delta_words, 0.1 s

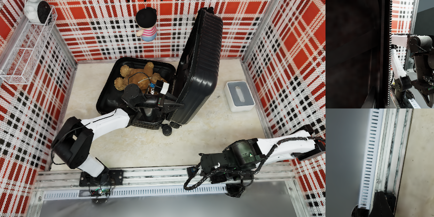R 161 788 147, -36 93 -8, -20 1 98, 0. L 68 603 371, 97 -13 -19, -20 -3 -98, 7. Camera 930, 0 86 50, 100 1 0

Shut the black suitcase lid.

R right 0 L left 29 up 14 away 27 ccw 7 tipright 6 close 6
